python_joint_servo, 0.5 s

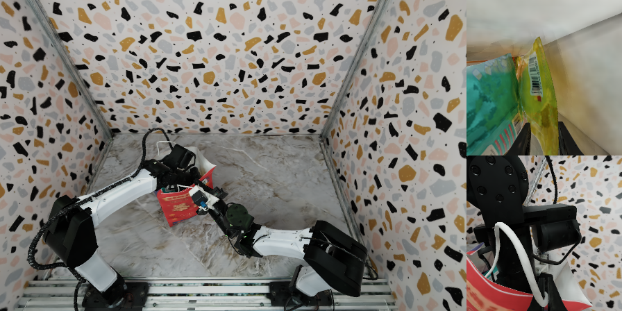R joints 59 84 35 61 20 -30, 263 32 286, 76 63 19, 51 -75 43, 4. L joints -34 97 76 -38 5 -50, 346 53 147, 37 -37 -85, 17 -88 45, 27. Camera -126 -71 888, 64 -1 -77, -1 -100 1
right.servo_j([1.031, 1.461, 0.603, 1.057, 0.343, -0.521])
right.gripper.move(0.004)
left.servo_j([-0.593, 1.700, 1.335, -0.668, 0.093, -0.877])
left.gripper.move(0.027)

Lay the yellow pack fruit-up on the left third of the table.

right.servo_j([1.038, 1.461, 0.606, 1.054, 0.343, -0.514])
right.gripper.move(0.002)
left.servo_j([-0.588, 1.676, 1.306, -0.711, 0.028, -0.860])
